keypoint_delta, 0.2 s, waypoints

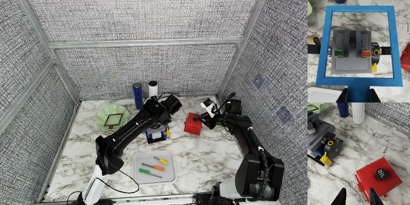R 265 671 510, -56 59 59, 73 2 68, 29. L 22 648 477, -3 85 53, 96 -11 24, 27. Camera 885, 0 73 68, 100 1 0

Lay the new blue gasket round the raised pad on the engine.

R500500499503501503497501497 L495503500464501497516494509
